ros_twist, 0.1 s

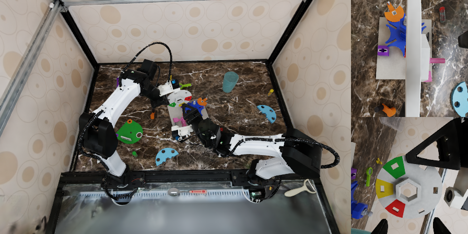R 263 1 214, 88 44 -16, 1 32 95, 55. L 317 91 192, 8 -52 -85, -97 -23 5, 4. Camera -150 43 923, 47 1 -88, -2 -100 -2

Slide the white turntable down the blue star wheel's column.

right_twist: {linear: {x: 0.000, y: 0.000, z: 0.000}, angular: {x: 0.00, y: 0.00, z: 0.00}}
right_gripper: {position: 0.056}
left_twist: {linear: {x: 0.000, y: 0.000, z: 0.000}, angular: {x: 0.00, y: -0.03, z: 0.02}}
left_gripper: {position: 0.000}
